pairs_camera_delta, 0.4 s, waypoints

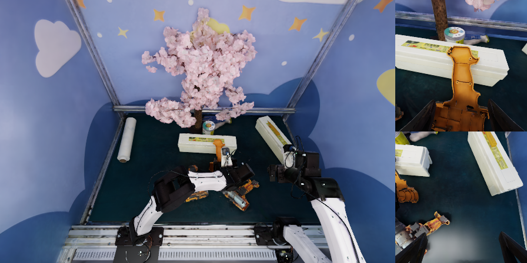R 365 168 745, 1 2 100, 100 -3 -1, 95. L 129 146 890, -11 -45 89, 99 -12 7, 72. Camera 882, 1 -64 -77

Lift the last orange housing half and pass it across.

R: position x=-2 y=-19 z=-11 rotation rx=+4.8 ry=-1.3 rz=+2.0 grip=+1 | L: position x=+3 y=-4 z=+2 rotation rx=+3.7 ry=-0.9 rz=-1.5 grip=+1
